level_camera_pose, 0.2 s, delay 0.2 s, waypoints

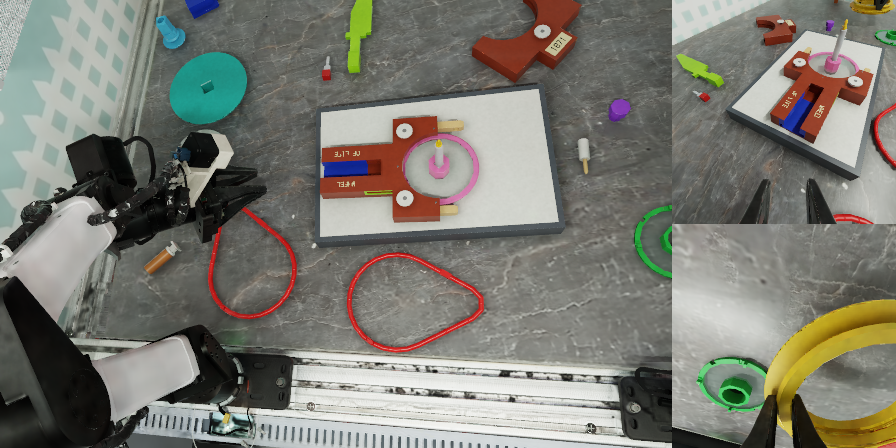R 349 642 266, -2 100 -7, 93 4 38, 11. L -238 603 274, 78 47 42, 47 1 -88, 22. Camera 712, -19 93 32, 98 20 0
R587661316498600493593504538011 L440651318578547542547501412022

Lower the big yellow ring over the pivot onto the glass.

R575652316499600498586502551000
